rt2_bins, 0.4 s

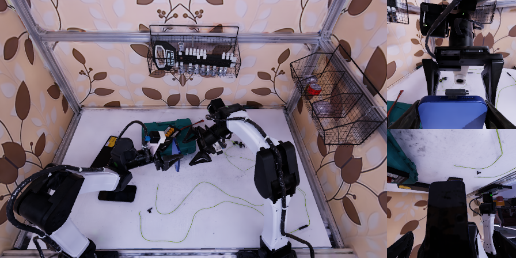R 333 -36 189, -21 75 -63, -97 -26 1, 92. L 330 11 219, 35 -93 -3, -94 -35 -3, 71. Camera -145 -45 895, 64 -1 -77, -1 -100 1

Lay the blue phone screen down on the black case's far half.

0 128 128 128 127 129 128 0 147 176 109 227 126 154 119
